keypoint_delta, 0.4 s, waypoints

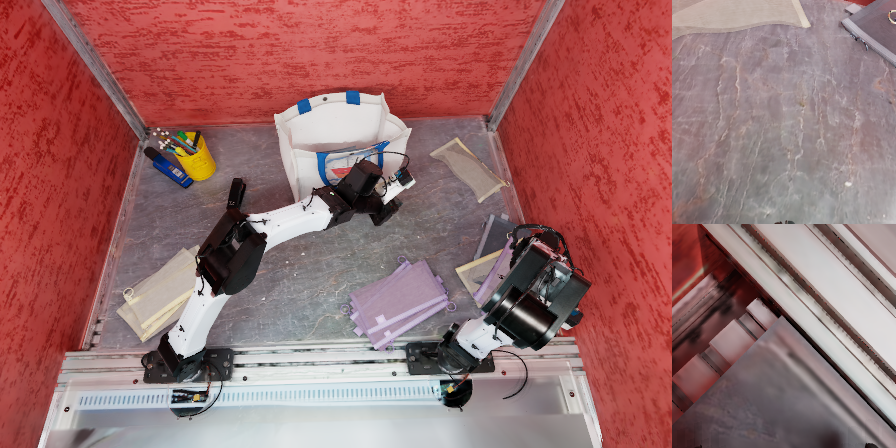R 463 906 223, 33 88 -33, -66 -3 -75, 68. L 155 818 491, 75 58 32, 40 -1 -92, 2. Camera 934, -1 88 47, 100 1 0

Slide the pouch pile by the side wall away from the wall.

R507511499505495499513500504 L500500500498500504502500496
